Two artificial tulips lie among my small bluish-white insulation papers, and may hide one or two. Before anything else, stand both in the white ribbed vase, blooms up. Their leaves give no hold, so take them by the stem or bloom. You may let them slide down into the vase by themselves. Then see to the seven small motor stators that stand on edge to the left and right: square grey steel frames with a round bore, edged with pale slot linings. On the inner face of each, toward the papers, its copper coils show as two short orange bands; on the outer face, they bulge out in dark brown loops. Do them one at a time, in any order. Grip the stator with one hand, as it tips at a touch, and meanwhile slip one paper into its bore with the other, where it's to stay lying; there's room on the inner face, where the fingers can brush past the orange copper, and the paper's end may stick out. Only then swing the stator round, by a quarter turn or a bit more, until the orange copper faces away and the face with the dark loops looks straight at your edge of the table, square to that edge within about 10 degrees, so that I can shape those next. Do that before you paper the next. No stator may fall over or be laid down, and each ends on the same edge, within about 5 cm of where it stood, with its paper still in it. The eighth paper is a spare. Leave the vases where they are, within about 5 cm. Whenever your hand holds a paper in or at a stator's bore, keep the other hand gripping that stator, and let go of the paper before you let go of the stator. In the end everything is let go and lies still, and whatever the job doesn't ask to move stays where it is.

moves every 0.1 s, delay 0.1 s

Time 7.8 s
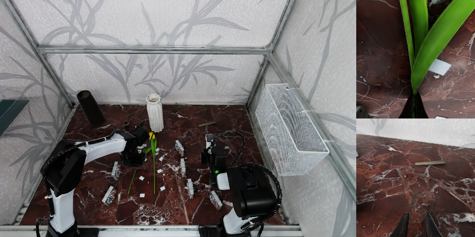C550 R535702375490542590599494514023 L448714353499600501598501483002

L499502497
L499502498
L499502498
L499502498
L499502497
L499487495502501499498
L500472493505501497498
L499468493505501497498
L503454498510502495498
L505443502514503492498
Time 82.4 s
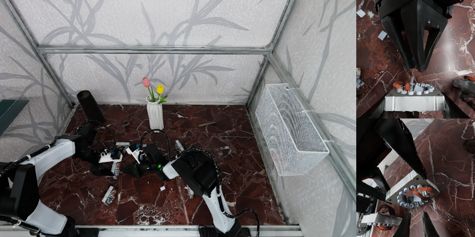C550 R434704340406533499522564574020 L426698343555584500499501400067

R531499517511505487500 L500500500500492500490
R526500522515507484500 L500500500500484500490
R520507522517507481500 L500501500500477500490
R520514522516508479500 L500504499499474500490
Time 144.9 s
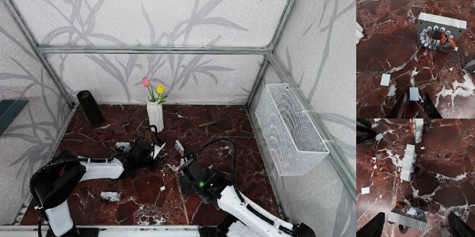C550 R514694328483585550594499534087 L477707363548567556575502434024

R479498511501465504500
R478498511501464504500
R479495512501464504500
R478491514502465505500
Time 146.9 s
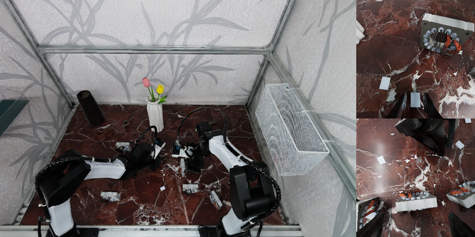C550 R507696347450587500499499600087 L478709364548565559577501436024

R492494498496488506500 L496519492498498502500
R493494496496491506500 L496515492
R494494495496494506500 L496511492
R494494494495497506500 L496509492
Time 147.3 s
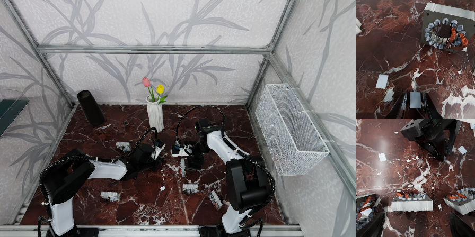C550 R507696348450587496490499600087 L478712364548565559578501437024

R493493495495498506500 L496509492
R493493496495499505500 L496509492
R493493496496499505500 L496509492
R494494496496500505500 L496508493
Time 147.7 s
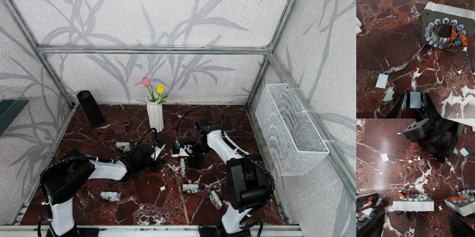C550 R507695348449586495488499599087 L478712364547565559578501437024

R496497496497500504500 L497505496
R497498498498500502500 L498503498
L498503498
L498502498
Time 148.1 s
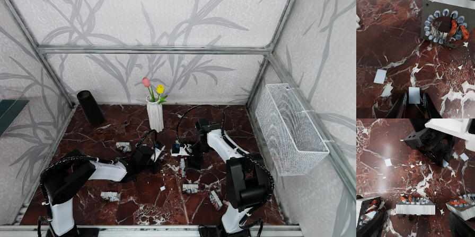C550 R505694347446584492488502599087 L477713363547566559578501437024

L499502498
L499502498
L499502498
L499502498
L499502498
L499502498
L499502499
L499502499
R501509500 L499502499499501501495
R500516499500502500500 L500501499499501501495
R500522498 L500501499499501501495
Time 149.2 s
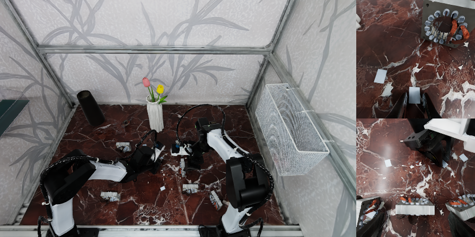C550 R505695348446584493488501599087 L477713363546566560578501438020

R501520496 L501501499499501501495
R501517498 L501501499499501501495
R501515499 L501500499499501501495
R501516498 L501501499499501501495
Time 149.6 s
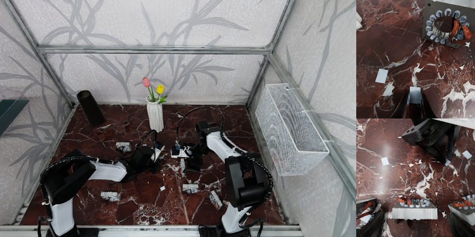C550 R505699347445584494489501599087 L477713363546566560579502438014

R501517497 L501501498499501501495
R501516497 L501501499499501500495
R501516497 L501500499499501500495
R501514497 L501501498499501500509
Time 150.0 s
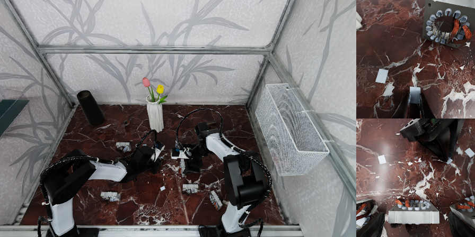C550 R505702347445584494489501599087 L477713363546566560579502438014

R501512497
R501509496
R501507496
R502507495
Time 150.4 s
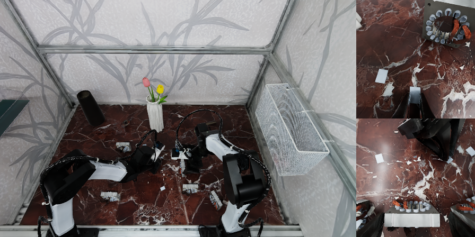C550 R505703348445584494489500599087 L477713363546566560578502438014

R502507495
R502507495
R502506495
R501503498
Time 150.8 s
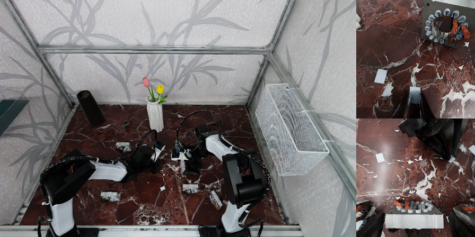C550 R505705347446584493490502599087 L477713363546566559578501438014

hold
hold
hold
R500500500500500499492 L499485500
R500500500500500499492 L499470499
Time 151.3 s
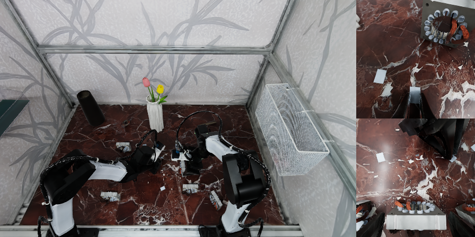C550 R505705347446584493490502600084 L477713362546567558578501437014

R501500500500500499484 L499467500
R501500500500500499484 L503460500508505498500
R501500500500500499484 L507453502516511495500
R501500500500500500484 L508453499522517494500
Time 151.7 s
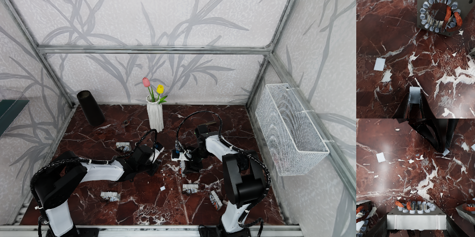C550 R505705347446584493490502600067 L475710357546572552574502433014

R501500500500500500492 L508458496524520494500
R500500500500500500492 L510460498526521492500
R500500500500500500492 L512459500528522491500
R500492500 L514456503529523490500
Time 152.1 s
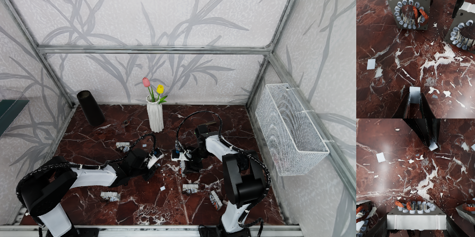C550 R505705347446584493490502600067 L474709349557568547557509418014

R500484500 L515453506530523489500
R500484501 L518453508531523488500
R500485502 L519455506531523488500
R497485503 L520458506530523488500
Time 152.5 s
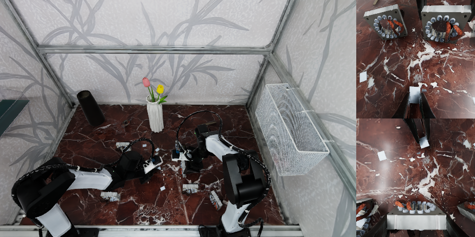C550 R506705346448585492491504599067 L475707346568561541539518410014

R496485504502500503490 L520461507530523488500
R496485504503500503490 L521467509529523489500
R496485504503500503490 L522474508528523490500
R495486505503500503490 L524478508528523491500
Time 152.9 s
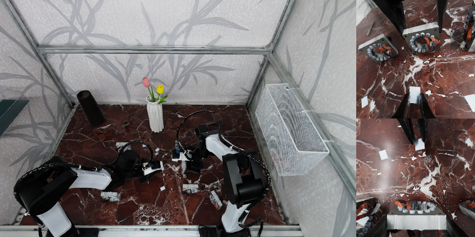C550 R507704345448585491491505599067 L479705344581550530515532406014

R495487505503500503490 L526474511529523490500
R496489504503500503490 L529470515530523489500
R496493502502500503490 L529469516530523488500
R497496500 L527472516526518489500
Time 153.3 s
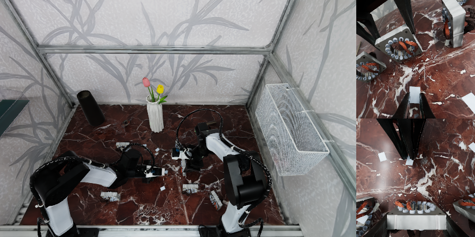C550 R506702347448585493491502600067 L485707342588544517494545411014

R497499499 L523476514522513490500
R498499499 L519478514518509491500
R498500499 L518479514516506491500
L517479515515505491500
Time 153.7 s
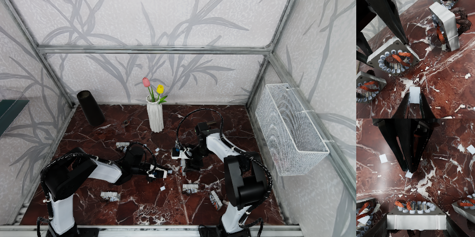C550 R506701347447584493491502600067 L489707343590541510486552416014

L517480515514504492500
L517480514514504492500
L516479513513503492500
L513479513511501492500
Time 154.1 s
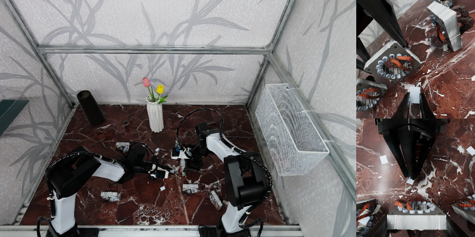C550 R506701347446584493491503600067 L491707343591540507482556419014

L510479513510500492500
L510479513510500492500
L510479513510500492500
L509479514510500492500
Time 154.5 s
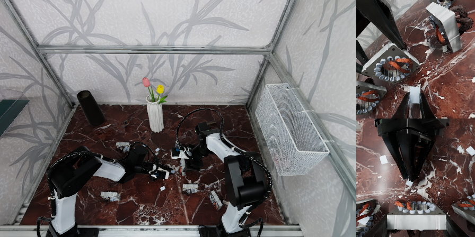C550 R505701347446584493491502600067 L492708343592540507482556419014

L508480512510500493500
L506483509508500494500
L504488507506499496500
L502492505504499497500
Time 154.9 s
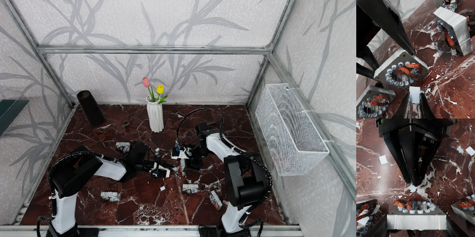C550 R505701347446584493491502600067 L494704346593535509484562423014

L501495503502499498500
L500498502
hold
hold
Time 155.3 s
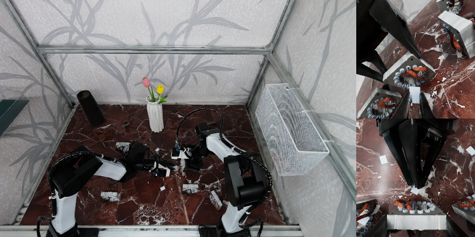C550 R506701347446584493491502600067 L494702346594532510486564425014

L499502500
L499502500
L499502500
L499502500
L499502500
L499502500
L499502500
L504505500
L509508500
L512508500
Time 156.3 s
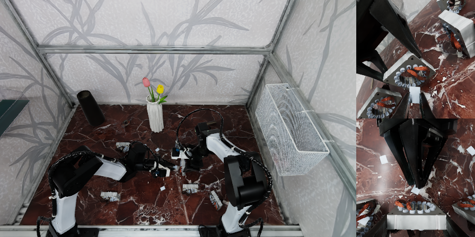C550 R506701347446584493491502600067 L494703346594533510486564424014

L514503501
L511497502
L507494503
L504494503
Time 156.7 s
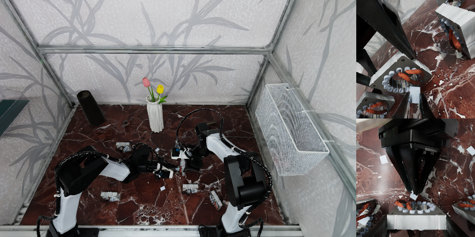C550 R506701347446584493491502600067 L497706346593534510485563424014

L503495502
L504495502
L504495502
L508495502
L510497501
